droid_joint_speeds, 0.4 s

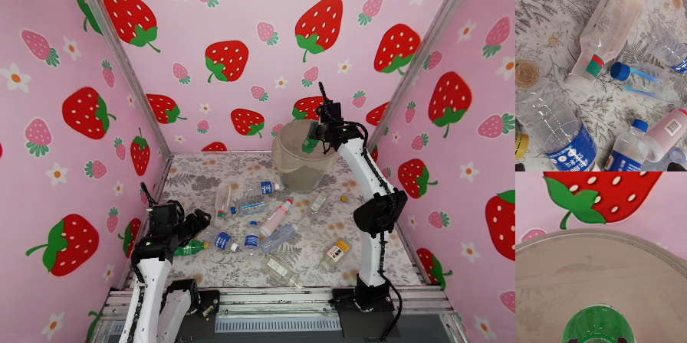R joints 16 121 133 -48 14 17, 565 -191 322, 82 -2 -58, -9 -99 -10, 24. L joints 5 43 43 -51 18 -36, 219 272 184, 62 -26 -74, 37 -74 57, 84. Camera -118 62 883, 64 0 -77, -1 -100 -1

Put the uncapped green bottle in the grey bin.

[0.00, 0.30, 0.10, -0.06, 0.00, -0.01, 1.00, 0.30, 0.18, 0.20, -0.34, -0.07, -0.27, 0.11]
